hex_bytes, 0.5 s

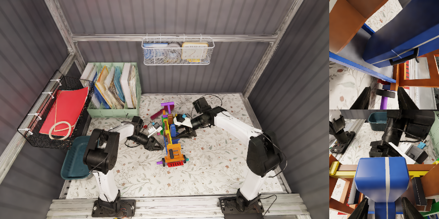R 63 713 417, -83 53 -16, -17 3 98, 46. L -25 811 383, 86 48 -18, 26 -71 -65, 37. Camera 894, 0 78 63, 100 0 0

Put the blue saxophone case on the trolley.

81082B5F97E18087F07AC80080080080080080095A
